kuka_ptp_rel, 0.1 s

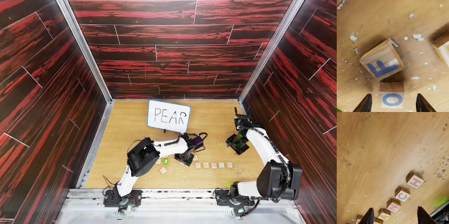R joints -6 81 62 -71 0 52, 227 -322 115, -1 0 -100, -84 -55 1, 51. L joints -61 120 88 -57 0 -31, 193 -36 24, 0 0 -100, -49 -87 0, 52. Camera -112 55 891, 63 0 -78, 0 -100 0

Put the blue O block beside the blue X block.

R: GRIP(51.8)
L: PTP_REL {A1 0.03, A2 -0.03, A3 -0.11, A4 0.01, A5 0.00, A6 0.02}
L: GRIP(51.7)
